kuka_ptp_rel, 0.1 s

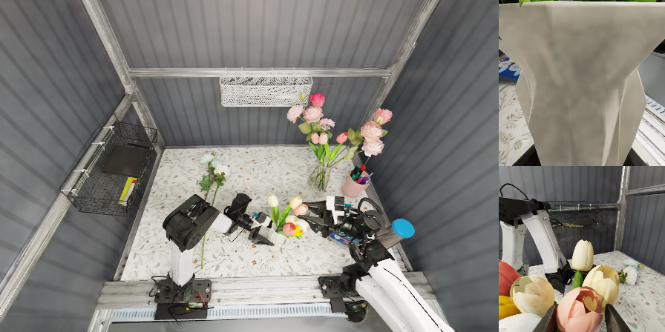R joints 13 31 19 21 -55 9, 174 -116 292, 35 93 8, 94 -35 -3, 40. L joints -39 111 39 40 76 30, 168 -38 93, -45 -88 -12, -89 45 2, 61. Camera -122 65 891, 63 -2 -78, -3 -100 0

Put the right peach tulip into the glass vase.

R: PTP_REL {A1 0.27, A2 -0.07, A3 -0.17, A4 0.17, A5 0.33, A6 0.06}
R: GRIP(40.2)
L: GRIP(44.4)
